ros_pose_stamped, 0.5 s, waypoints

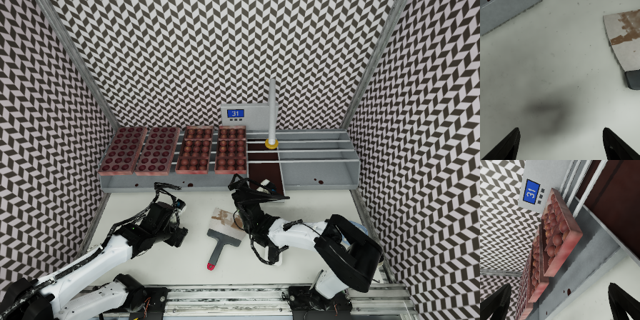R 345 -52 176, 95 16 -26, -18 -39 -90, 92. L 223 197 73, 48 -15 -86, -46 -88 -10, 80. Camera -112 -53 879, 64 1 -77, -1 -100 -1
right_pose: {position: {x: 0.3448, y: -0.0518, z: 0.1755}, orientation: {x: -0.689, y: 0.392, z: -0.471, w: 0.387}}
right_gripper: {position: 0.0915}
left_pose: {position: {x: 0.2232, y: 0.1971, z: 0.0734}, orientation: {x: 0.934, y: -0.243, z: 0.260, w: 0.013}}
left_gripper: {position: 0.0796}

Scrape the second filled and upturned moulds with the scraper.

right_pose: {position: {x: 0.2554, y: -0.1095, z: 0.1420}, orientation: {x: -0.912, y: 0.185, z: -0.341, w: 0.131}}
right_gripper: {position: 0.0928}
left_pose: {position: {x: 0.1706, y: 0.0858, z: 0.0655}, orientation: {x: 0.872, y: -0.185, z: 0.453, w: 0.025}}
